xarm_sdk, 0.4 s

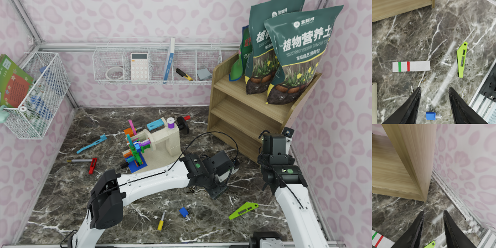R 279 -386 216, 62 -48 -62, -57 -82 7, 37. L 213 -173 113, 20 -38 -90, -86 -50 3, 50. Camera -122 -55 879, 64 0 -77, -1 -100 -1
right.set_servo_cartesian([278.9, -386.1, 215.8, 173.8, -51.5, -29.6])
right.set_gripper_position(330)
left.set_servo_cartesian([213.2, -172.6, 113.0, 178.4, -25.3, -59.1])
left.set_gripper_position(447)

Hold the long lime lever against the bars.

right.set_servo_cartesian([270.8, -455.3, 198.6, 164.9, -51.2, -34.1])
left.set_servo_cartesian([187.1, -231.2, 77.9, 179.9, -29.0, -59.4])
left.set_gripper_position(455)
